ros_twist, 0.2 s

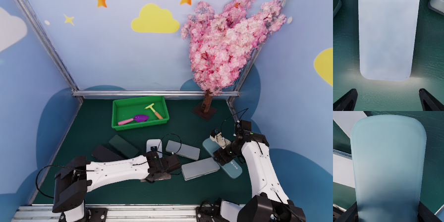R 234 -338 132, 20 14 -97, 54 -84 -1, 75. L 174 -14 61, 27 6 -96, 12 -99 -2, 91. Camera -58 -57 808, 65 -2 -76, -1 -100 1

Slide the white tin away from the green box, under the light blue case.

right_twist: {linear: {x: 0.000, y: 0.000, z: 0.000}, angular: {x: 0.00, y: 0.00, z: 0.00}}
right_gripper: {position: 0.057}
left_twist: {linear: {x: 0.000, y: -0.004, z: 0.011}, angular: {x: 0.01, y: 0.01, z: 0.00}}
left_gripper: {position: 0.092}
